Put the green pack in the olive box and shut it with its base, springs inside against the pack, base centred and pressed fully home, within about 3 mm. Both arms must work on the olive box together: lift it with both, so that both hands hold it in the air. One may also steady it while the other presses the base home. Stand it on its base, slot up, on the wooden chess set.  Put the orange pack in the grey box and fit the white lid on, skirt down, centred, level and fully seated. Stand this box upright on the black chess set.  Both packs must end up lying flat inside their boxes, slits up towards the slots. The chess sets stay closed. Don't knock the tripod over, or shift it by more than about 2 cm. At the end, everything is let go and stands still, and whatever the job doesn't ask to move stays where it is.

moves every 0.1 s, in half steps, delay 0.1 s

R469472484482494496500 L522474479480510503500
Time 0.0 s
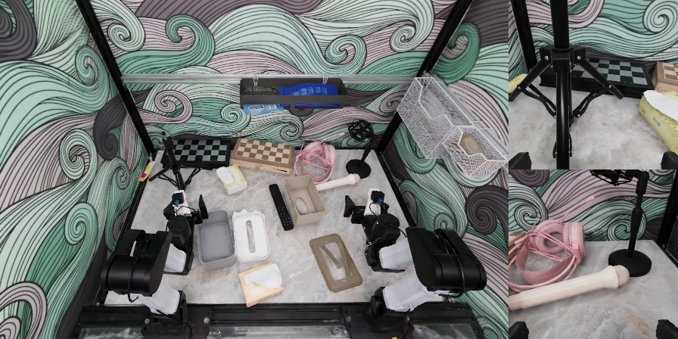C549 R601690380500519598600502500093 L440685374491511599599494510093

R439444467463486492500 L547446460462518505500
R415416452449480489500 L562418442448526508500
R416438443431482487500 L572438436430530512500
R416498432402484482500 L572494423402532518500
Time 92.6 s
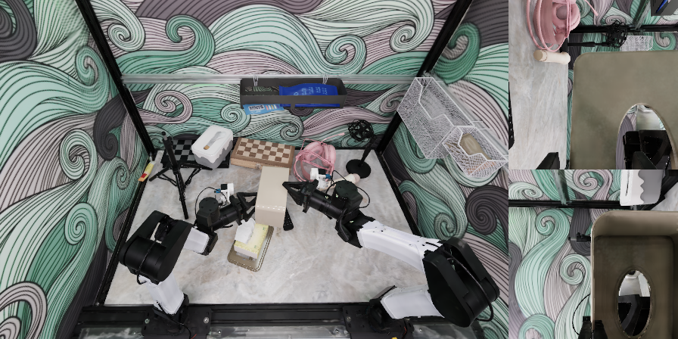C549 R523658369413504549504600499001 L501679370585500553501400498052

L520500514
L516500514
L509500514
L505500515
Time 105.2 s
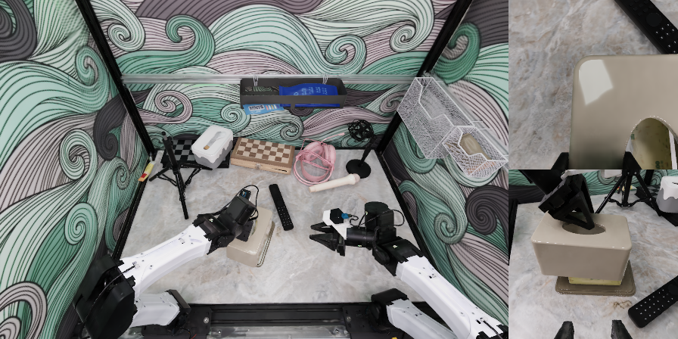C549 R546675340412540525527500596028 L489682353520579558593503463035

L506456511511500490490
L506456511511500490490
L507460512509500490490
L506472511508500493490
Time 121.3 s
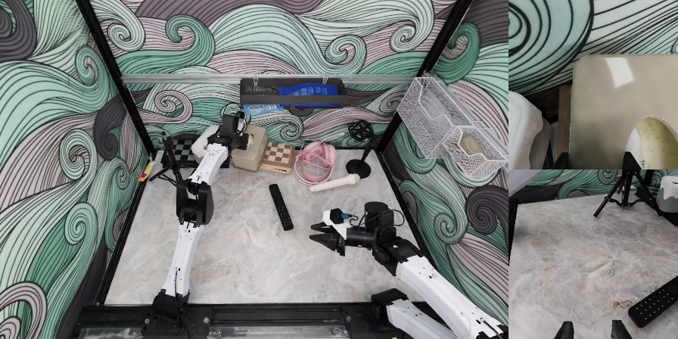C549 R546675340412540525527500596028 L486679452528561575594499466035

L492504501499496504527
L490506502499494504527
L490504502499494504524
L489510500498494505500
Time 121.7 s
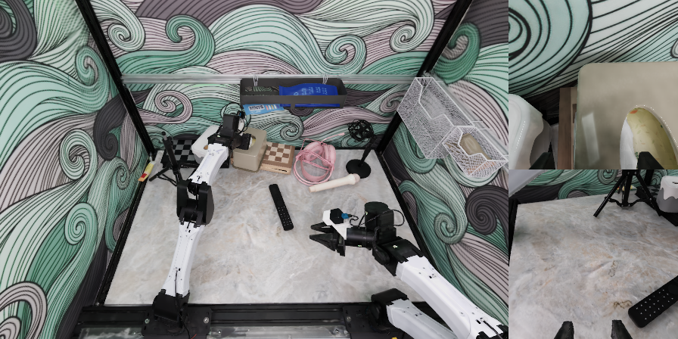C549 R546675340412540525527500596028 L486678453527560575594500466060

L490512497497496503500
L494512496
L497510497
L497508497
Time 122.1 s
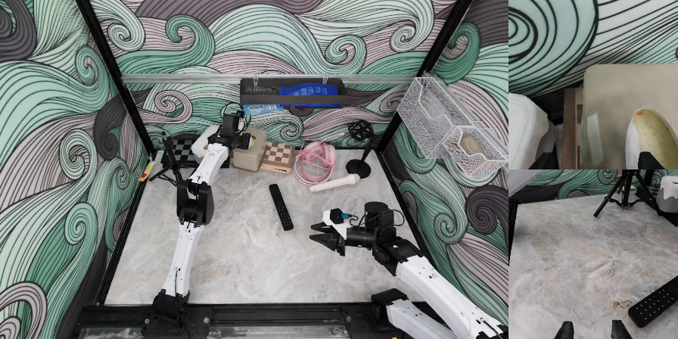C549 R546675340412540525527500596028 L485678453525560576595501468061

L499506496
L499504496
L494500496
L490496497497500499500
L492484496499500492500
L494470496500500487500
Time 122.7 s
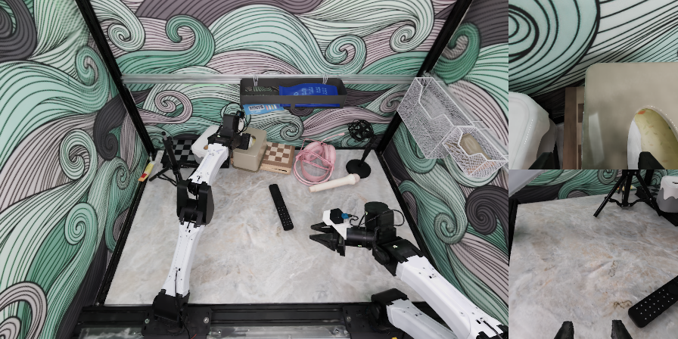C549 R546675340412540525527500596028 L485678453525560576595501468061

L497446492501500480500
L496420489506500475500
L484386480510500475500
L473352472518500479500
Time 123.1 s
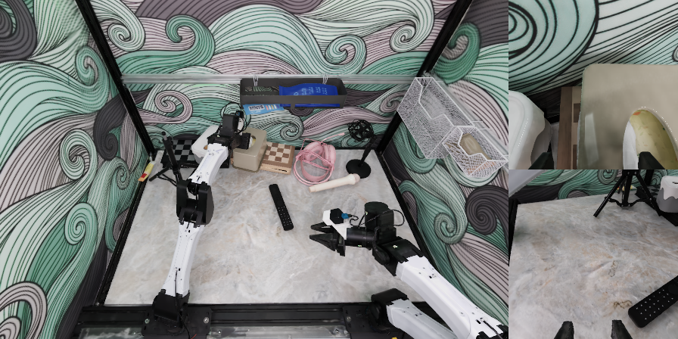C549 R546675340412540525527500596028 L486678452527560575595495469061

L464344443518500485500
L462356418515498488500
L464386383501492497500
L466406365493484505500
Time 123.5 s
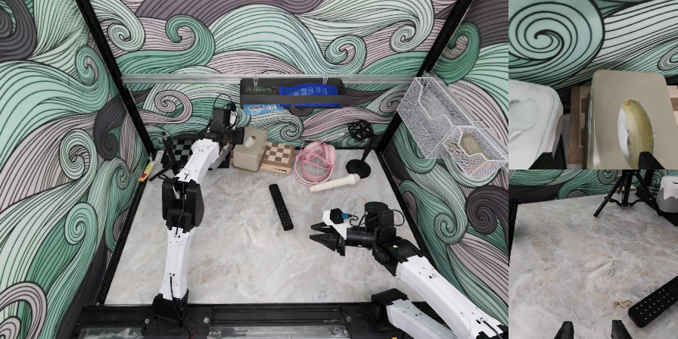C549 R546675340412540525527500596028 L480662442528557577595492471061

L467430367486478509500
L463456369479474512500
L468478395478476510500
L465498415478478510500
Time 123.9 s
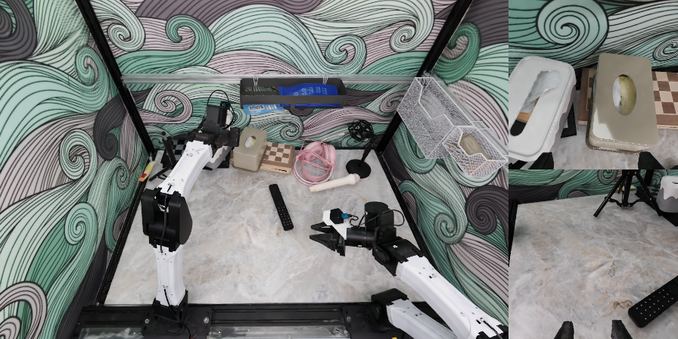C549 R546675340412540525527500596028 L476649424519560577598495479061

L470508445483484506500
L478510461487490505500
L486502473492494503500
L490494478
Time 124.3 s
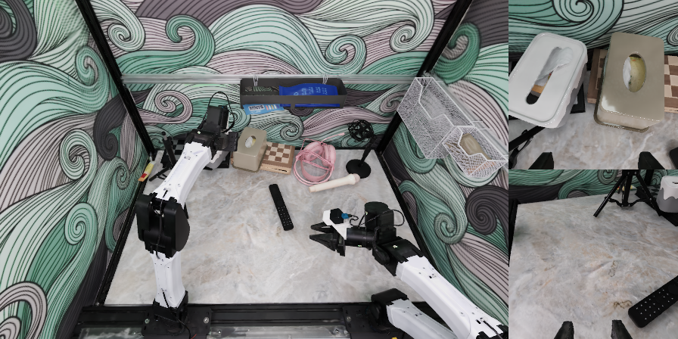C549 R546675340412540525527500596028 L474650418512566574599498486061

L493492479
L493490481
L495490485
L498488490
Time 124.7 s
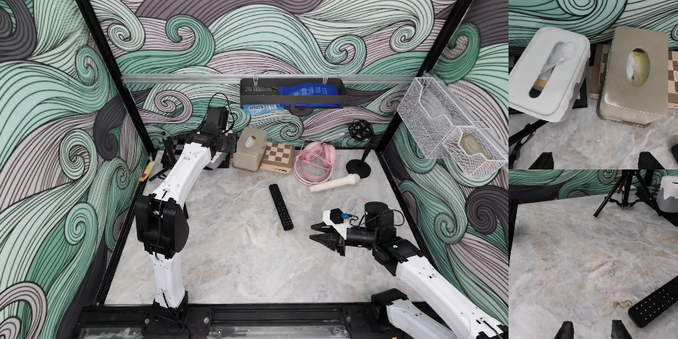C549 R546675340412540525527500596028 L473650416510567573599498487061

L498496494
L499502498
L500504500
hold
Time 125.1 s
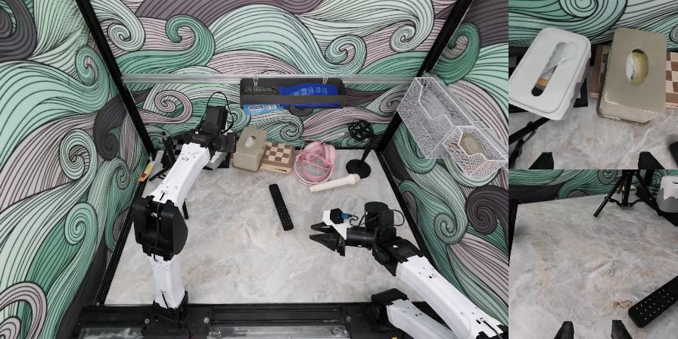C549 R546675340412540525527500596028 L473649415510567573599498488061

hold
hold
hold
hold
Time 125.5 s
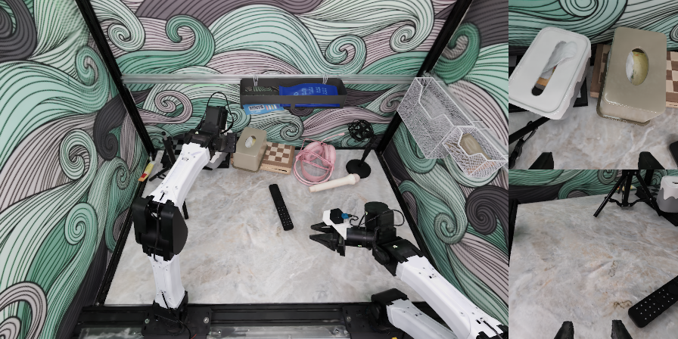C549 R546675340412540525527500596028 L473649415510567573599498488061

hold
hold
hold
hold
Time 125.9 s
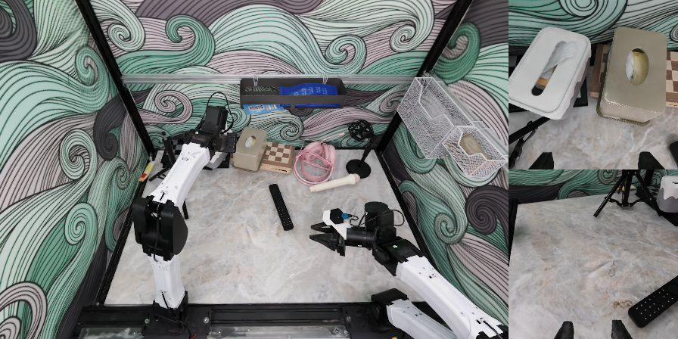C549 R546675340412540525527500596028 L473649415510567573599498488061

hold
hold
hold
hold
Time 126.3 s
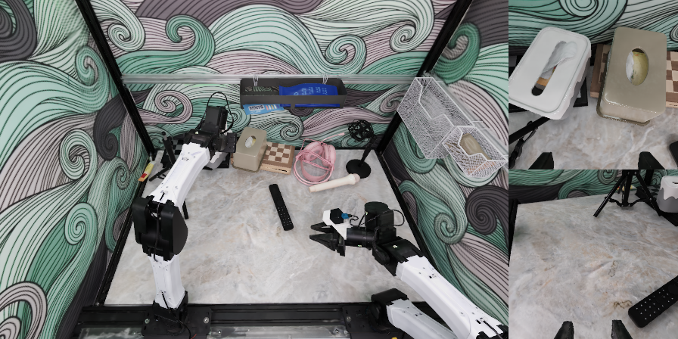C549 R546675340412540525527500596028 L473649415510567573599498488061

done
